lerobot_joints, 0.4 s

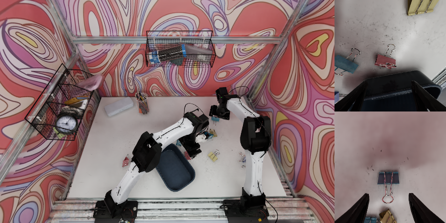R joints 6 129 108 -51 5 21, 508 -266 63, 31 -6 -95, -27 -96 -2, 71. L joints -51 134 123 -82 7 14, 261 -54 78, -13 -3 -99, -89 -44 13, 78. Camera -124 63 884, 64 0 -77, -1 -100 0
{"right_j1.pos": 6.5, "right_j2.pos": 129.2, "right_j3.pos": 107.6, "right_j4.pos": -51.0, "right_j5.pos": 5.0, "right_j6.pos": 21.0, "right_grip.pos": 76, "left_j1.pos": -51.4, "left_j2.pos": 134.3, "left_j3.pos": 123.0, "left_j4.pos": -81.8, "left_j5.pos": 6.9, "left_j6.pos": 13.6, "left_grip.pos": 84}

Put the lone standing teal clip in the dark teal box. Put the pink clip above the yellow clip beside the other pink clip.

{"right_j1.pos": 7.2, "right_j2.pos": 131.4, "right_j3.pos": 108.1, "right_j4.pos": -49.4, "right_j5.pos": 7.2, "right_j6.pos": 21.7, "right_grip.pos": 77, "left_j1.pos": -51.9, "left_j2.pos": 134.7, "left_j3.pos": 119.4, "left_j4.pos": -76.1, "left_j5.pos": 3.8, "left_j6.pos": 12.8, "left_grip.pos": 83}
